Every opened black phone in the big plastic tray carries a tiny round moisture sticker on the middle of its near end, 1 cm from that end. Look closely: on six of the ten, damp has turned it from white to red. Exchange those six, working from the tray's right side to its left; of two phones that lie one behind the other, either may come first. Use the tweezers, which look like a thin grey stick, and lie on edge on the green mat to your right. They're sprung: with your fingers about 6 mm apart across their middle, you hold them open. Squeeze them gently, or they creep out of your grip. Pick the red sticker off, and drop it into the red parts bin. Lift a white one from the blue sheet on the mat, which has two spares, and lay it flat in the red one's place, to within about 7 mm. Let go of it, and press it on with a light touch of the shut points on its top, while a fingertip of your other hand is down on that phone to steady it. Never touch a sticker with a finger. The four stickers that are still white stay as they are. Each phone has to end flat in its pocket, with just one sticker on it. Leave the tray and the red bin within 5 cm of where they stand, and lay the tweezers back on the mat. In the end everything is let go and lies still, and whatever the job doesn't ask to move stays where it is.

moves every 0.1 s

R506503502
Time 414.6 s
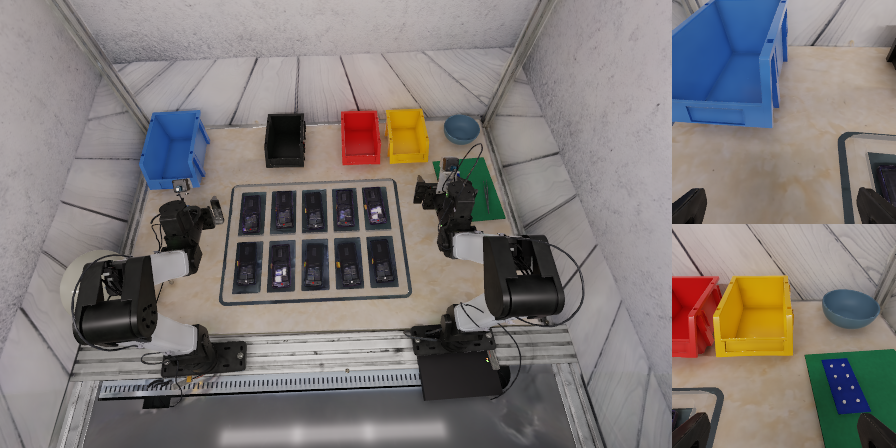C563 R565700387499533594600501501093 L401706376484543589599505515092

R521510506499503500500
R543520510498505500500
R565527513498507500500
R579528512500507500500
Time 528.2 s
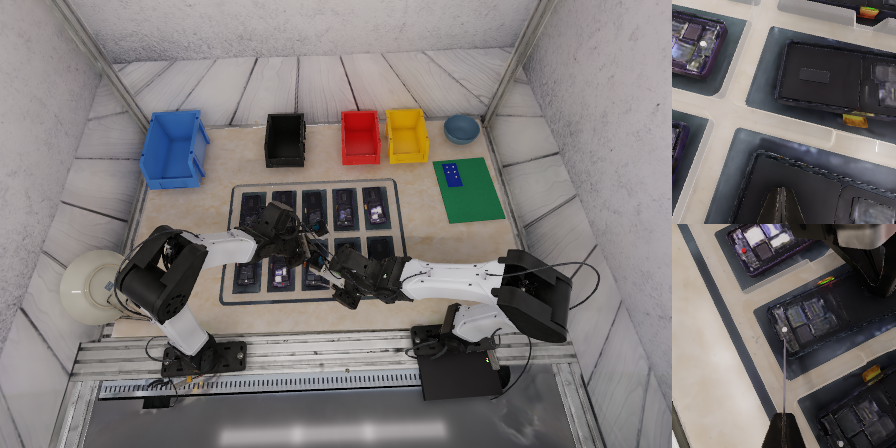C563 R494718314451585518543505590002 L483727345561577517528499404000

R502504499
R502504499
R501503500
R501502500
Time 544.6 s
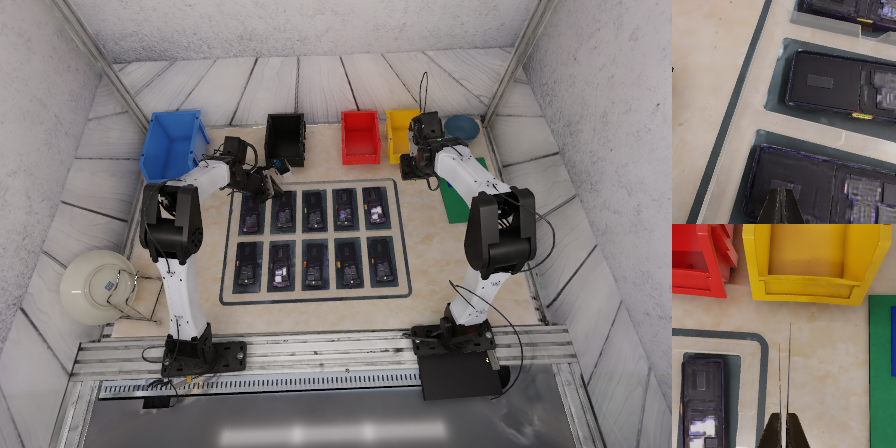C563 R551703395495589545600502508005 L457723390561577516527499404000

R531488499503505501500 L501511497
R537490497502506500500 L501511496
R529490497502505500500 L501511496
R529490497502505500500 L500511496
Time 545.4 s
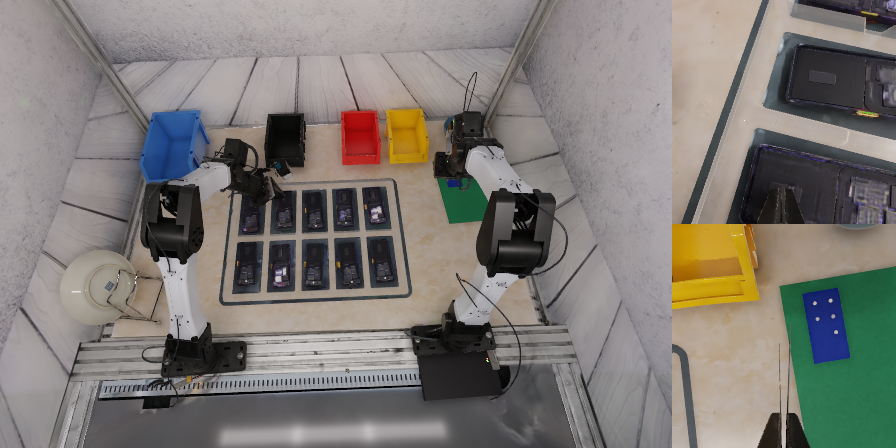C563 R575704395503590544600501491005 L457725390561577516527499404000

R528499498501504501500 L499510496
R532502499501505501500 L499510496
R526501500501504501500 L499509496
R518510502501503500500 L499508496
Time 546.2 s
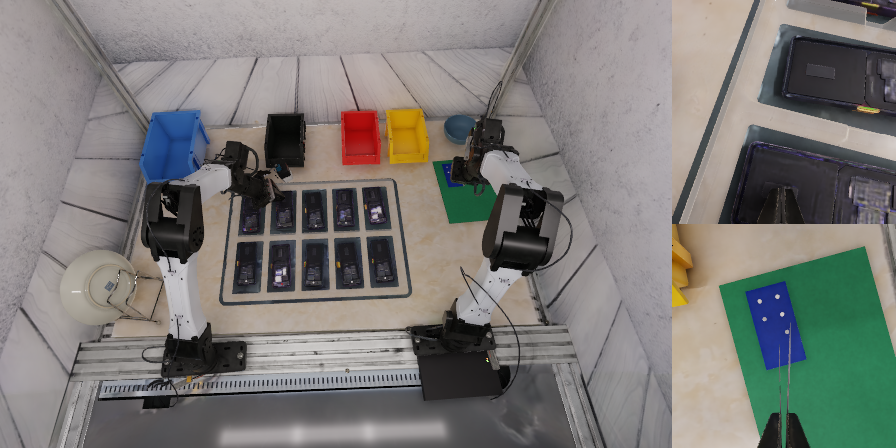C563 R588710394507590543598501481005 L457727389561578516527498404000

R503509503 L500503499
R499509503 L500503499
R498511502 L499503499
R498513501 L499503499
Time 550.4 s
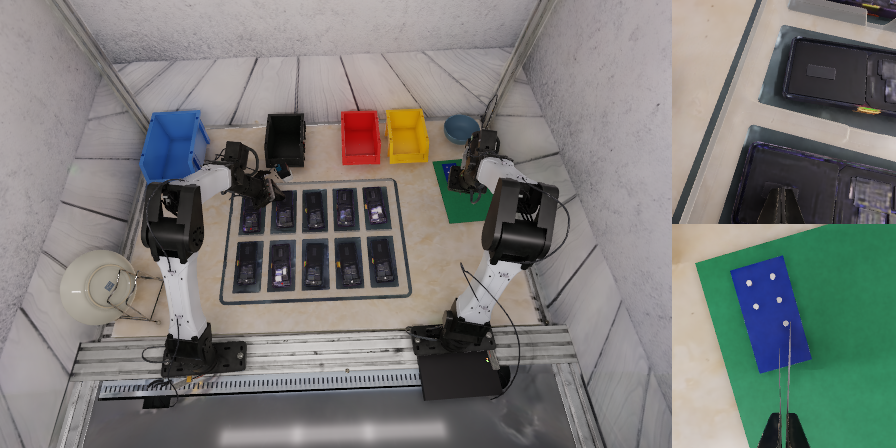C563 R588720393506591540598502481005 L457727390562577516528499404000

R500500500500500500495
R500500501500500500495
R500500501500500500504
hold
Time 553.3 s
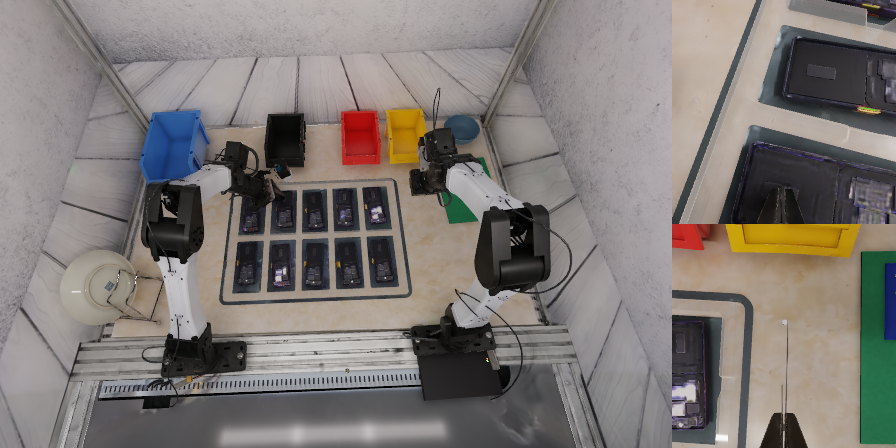C563 R553707383493591542599503510003 L457727390562577517528499404000

R469486489505490500500
R468485490505490500500
R461485487505488500500
R467486489504490500500
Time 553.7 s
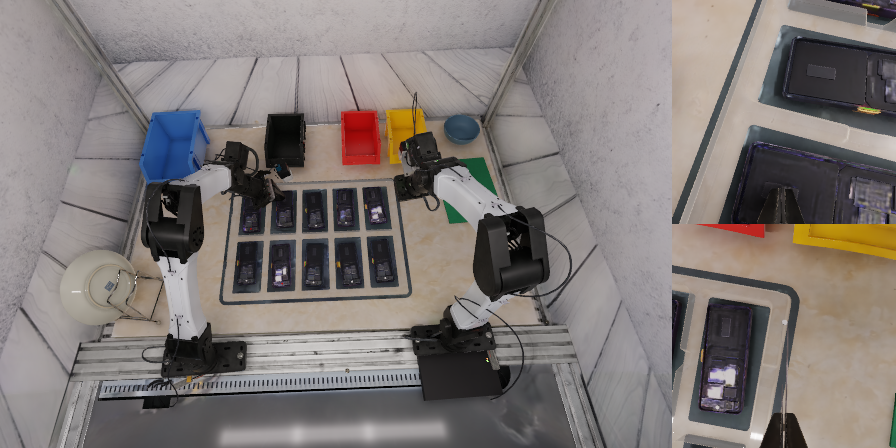C563 R542706379488590541598503522003 L457727390562577517528499404000

R469486489504491500500
R468487488504491500500
R461486487504489500500
R468485490505491501500
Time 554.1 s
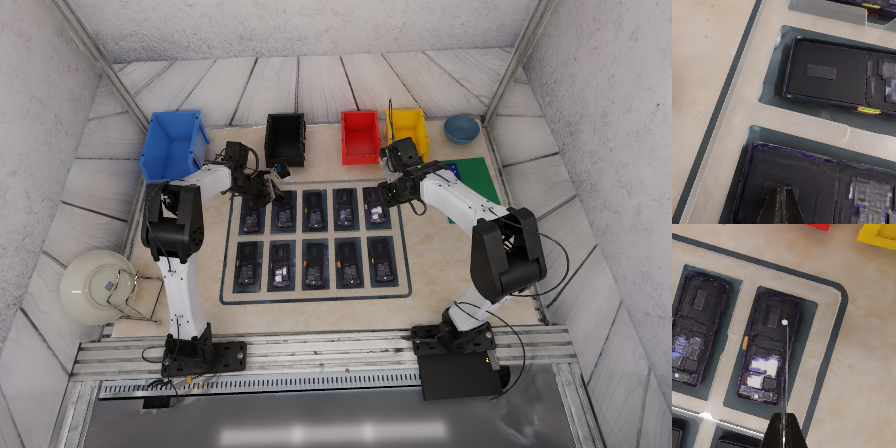C563 R533706376485591539595502531003 L457727390562577517528499404000

R470485492505492501500
R468484493505491502500
R461483492505489502500
R466483494505491502500
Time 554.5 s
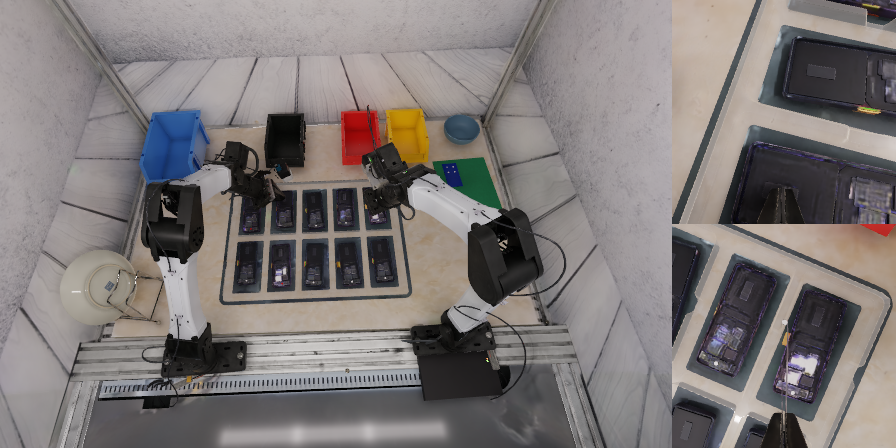C563 R521705370480591537590502543003 L457727390562577517528499404000

R465484496505491502500
R464487496504491501500
R456489494503489501500
R465489495503491501500
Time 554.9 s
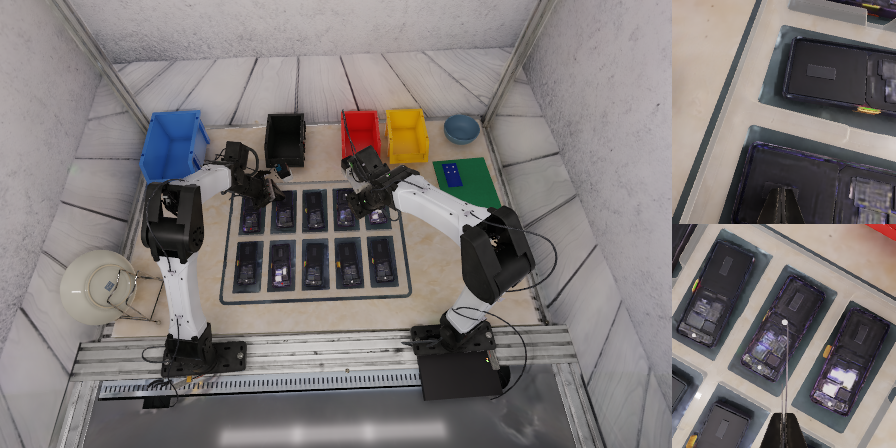C563 R511704368476591535586502551003 L457727390562577517528499404000

R467489495503492501500
R465489495503491502500
R457489494503489502500
R465490495503491502500
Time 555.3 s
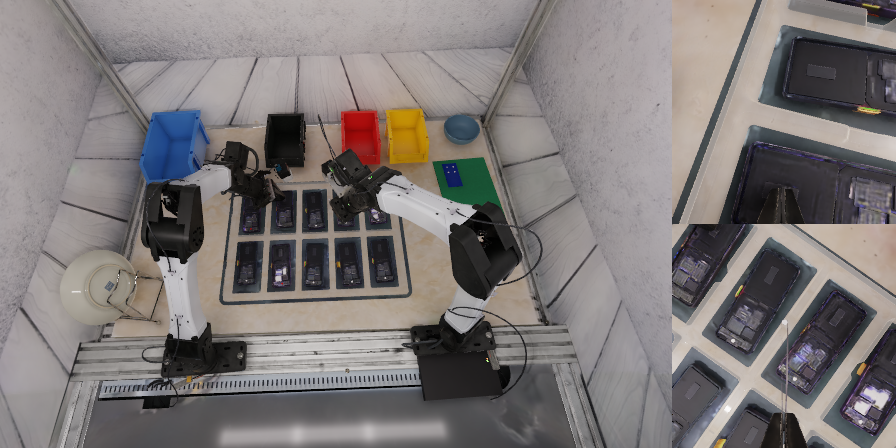C563 R499704364473591532579502561003 L457727390562577517528499404000

R465490495503491502500
R463490494503490502500
R454490493503487502500
R463490493503489502500
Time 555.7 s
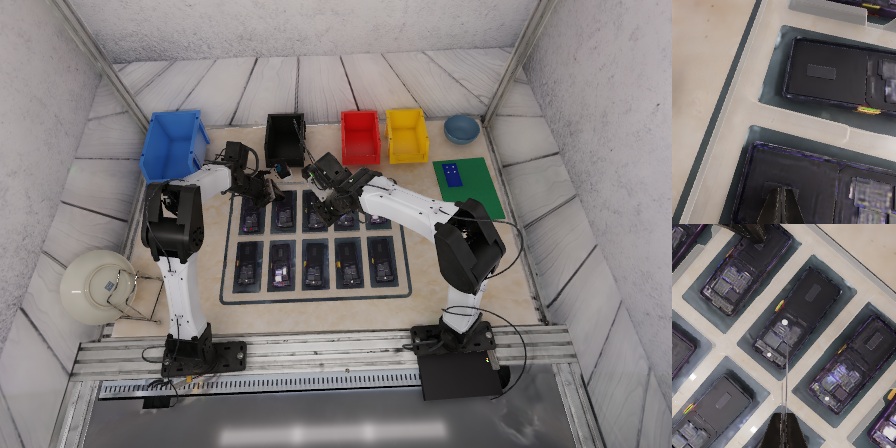C563 R488703362470591530573502568003 L457727390562577517528499404000

R465494494502489501500
R464498494502489502500
R457500494502487502500
R465499492502489502500
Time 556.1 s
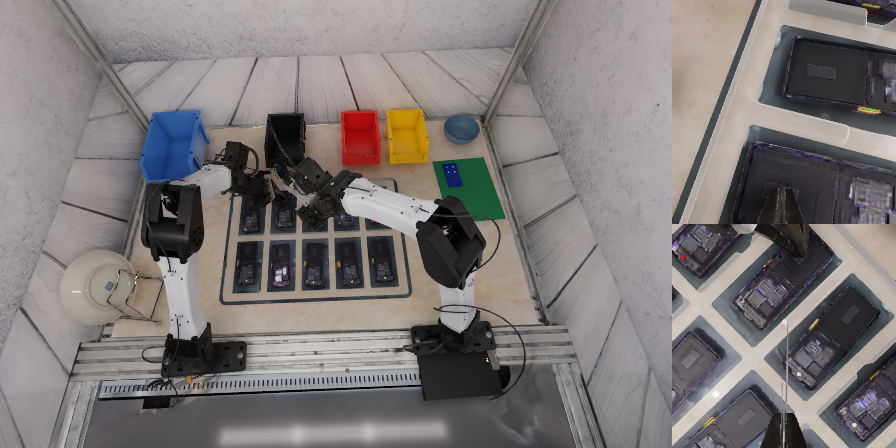C563 R478706360468591526567501575003 L457727390562577517528499404000

R471503495502491503500
R478505498502493503500
R479508501503494504500
R478506501503494505500
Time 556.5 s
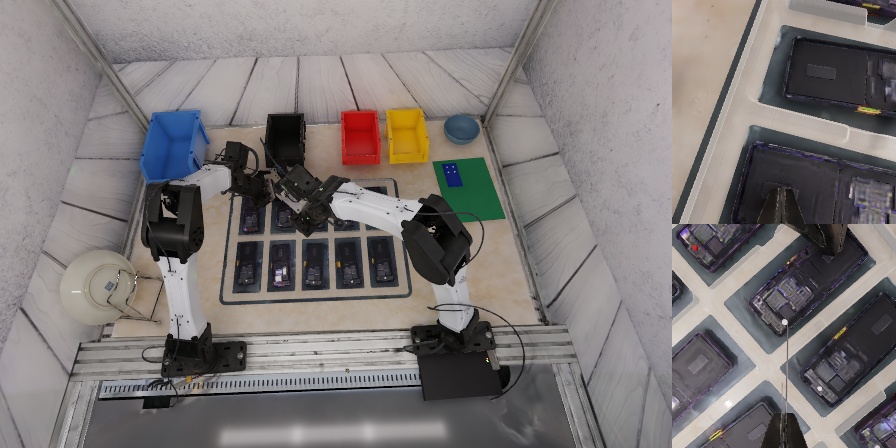C563 R474711358469592524563501577003 L457727390562577517528499404000

R480500501504495505500
R483499501504496505500
R486500502504497505500
R489501502503497504500
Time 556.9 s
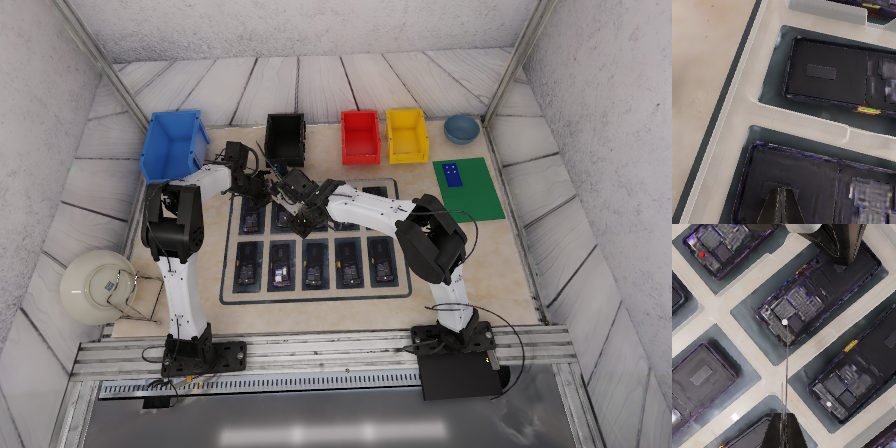C563 R471713358467591524562502579003 L457727390562577517528499404000

R491504501503497504500
R492506500502497503500
R493508499502497503500
R492505500502497503500
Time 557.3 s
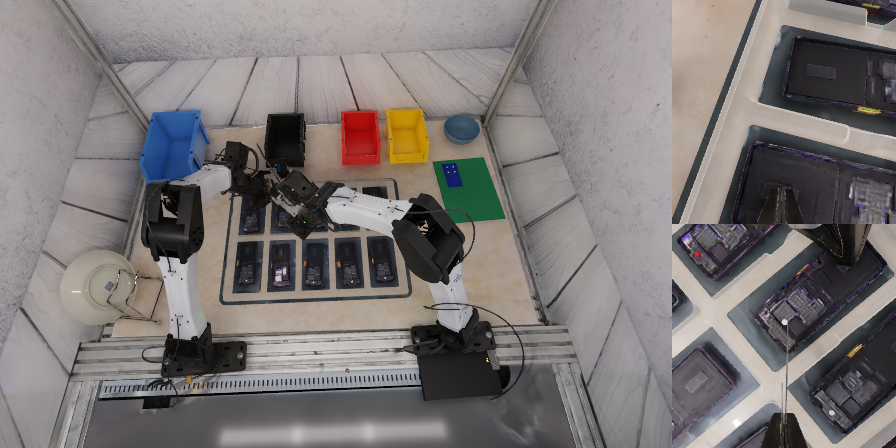C563 R471716359467591524562502579003 L457727390562577517528499404000

R493502499502497503500
R493498499502497503500
R493497499502497503500
R494497499502497503500
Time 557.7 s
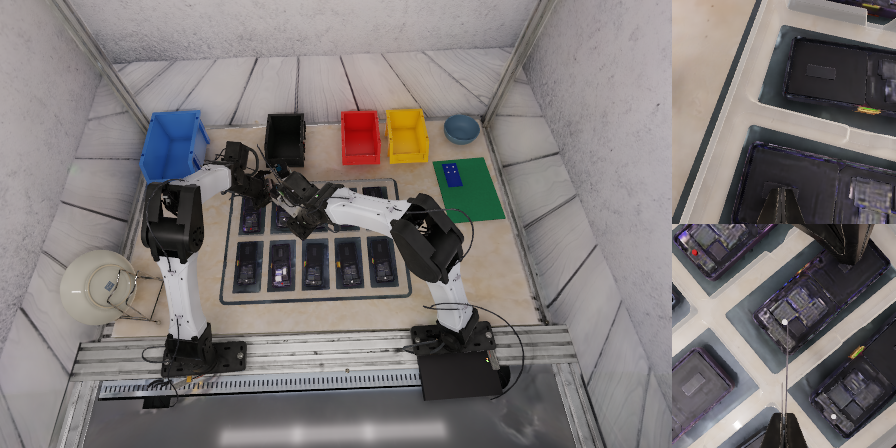C563 R470716359466591525562502579003 L457727390562577517528499404000

R494497499502497503500
R494497498502498502500
R495496499
R496495499
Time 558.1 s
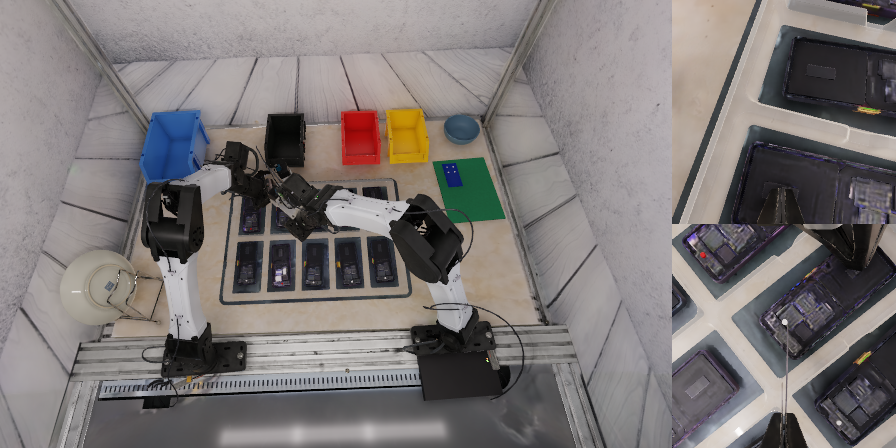C563 R469717358465590525560502580003 L457727390562577517528499404000

R499496500
R500497501
R501497501
R501497501
R501497501
R501497501
R501497500
R501497501
R501497501
R501497500
R501497501
R501497500501499500500
R500496500502497500500
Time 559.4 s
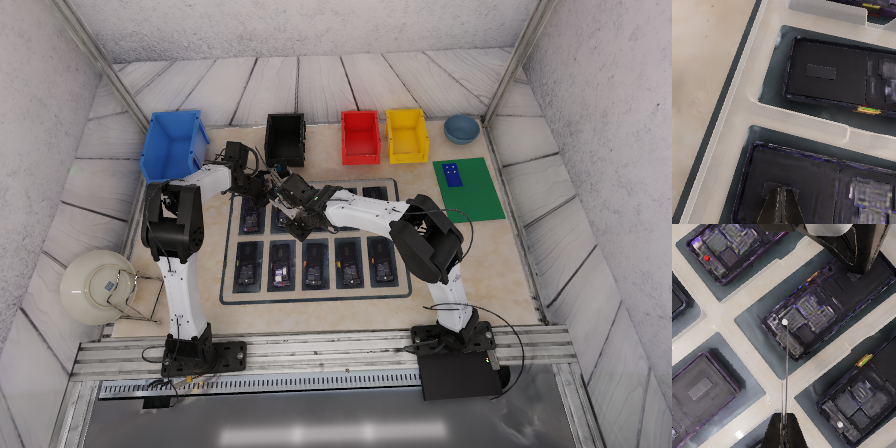C563 R469716358464590525560501580003 L457727390562577517528499404000

R500497500502497500500
hold
hold
hold
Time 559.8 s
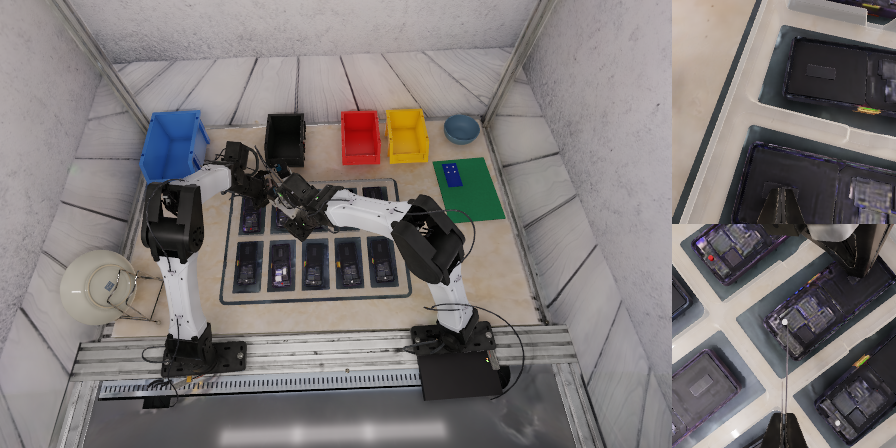C563 R469716358464590525558500582003 L457727390562577517528499404000

hold
hold
R501502500500500500500
R502504498499500499500
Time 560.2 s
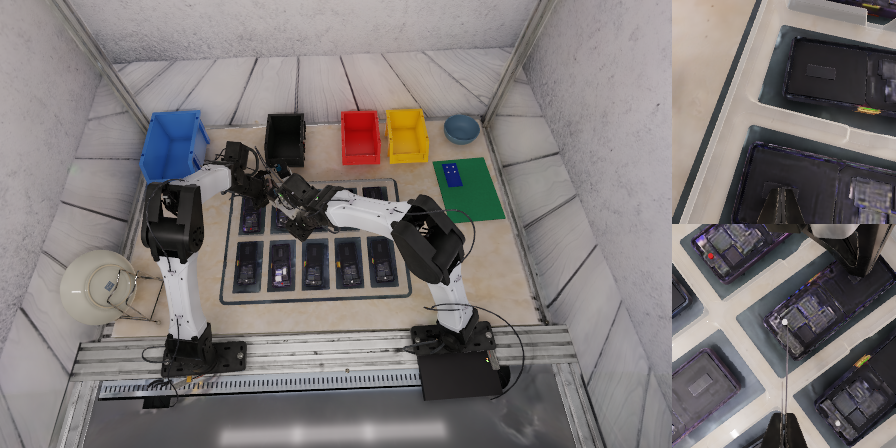C563 R469716358464590525557500582003 L457727390562577517528499404000

R503506497
R504507497498500498500
R504509496498500498500
R503506497
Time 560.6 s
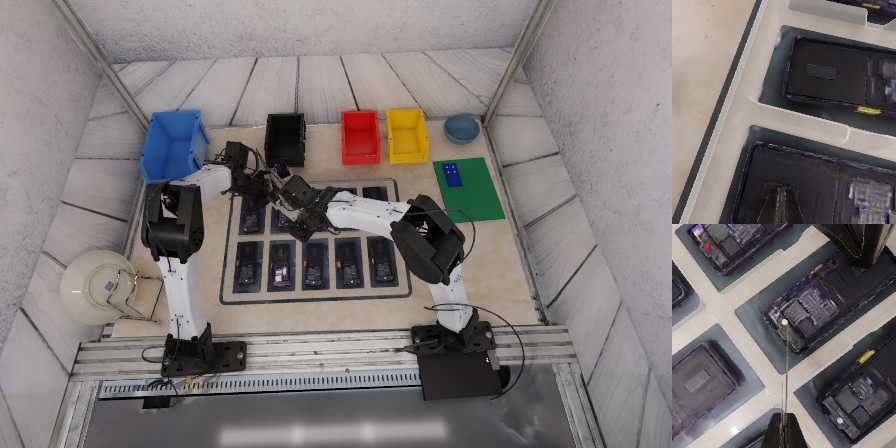C563 R470717357465590525557500582003 L457727390562577517528499404000

R503506498
R501504499
R500502500
R500502499
R500502499
R500502500
R500502500
hold
R500502500
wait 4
R500502500
R500503500
R500503500
R500503500
R500503500
R500503500
R500503500
R500502500
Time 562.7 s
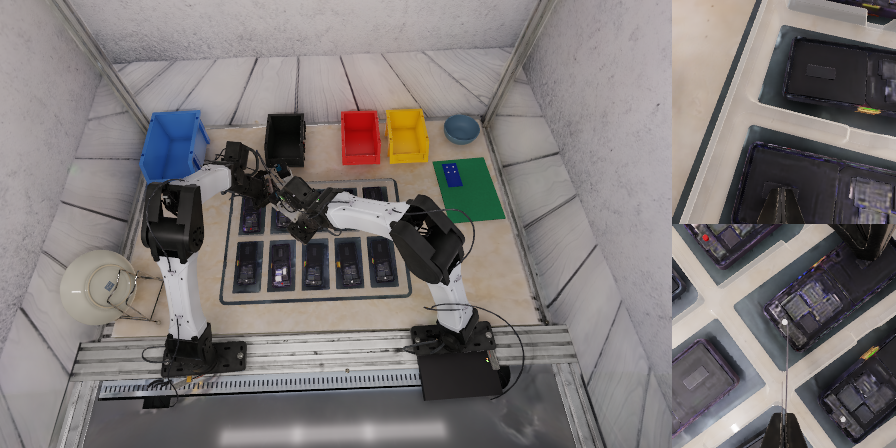C563 R470718357465591524557500582003 L457727390562577517528499404000

hold
hold
hold
hold
R500500500500500500496
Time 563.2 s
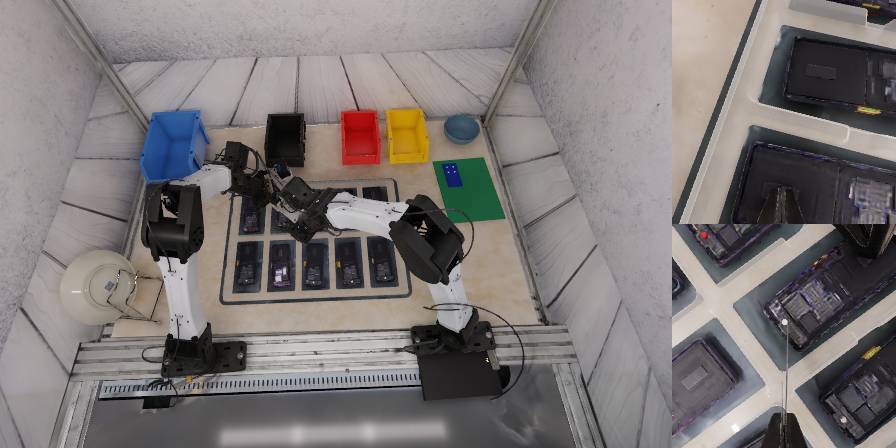C563 R470719357466591524557500582003 L457727390562577517528499404000

hold
R500500500500500500506
R500500500500500500506
R498492502501500502505
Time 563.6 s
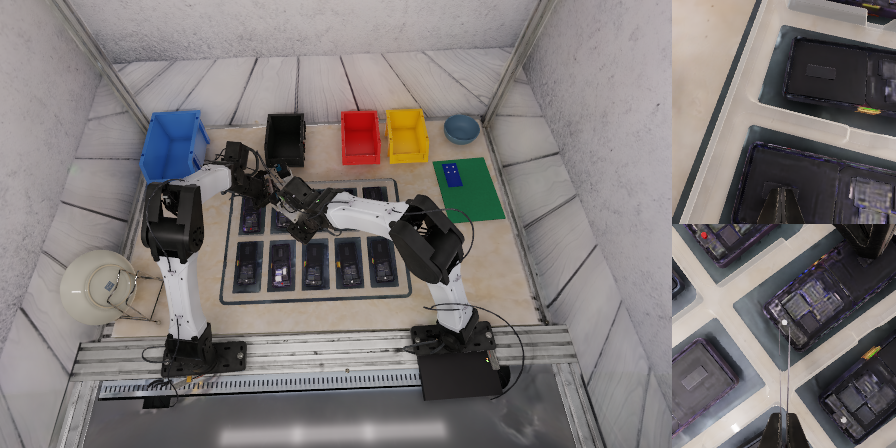C563 R470719357466591524557500582005 L457727390562577517528499404000

R495484504503500503500
R496485503503500503500
R496486502502500503500
R499490502
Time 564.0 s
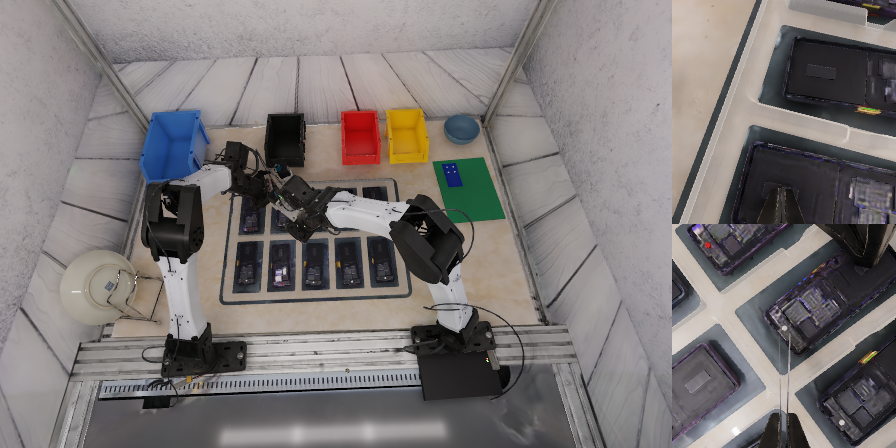C563 R469718357464590524557501582005 L457727390562577517528499404000

R499490502
R499490501
R498489501
R499490501
R499490501
R499490501
R499491501
R499494500
hold
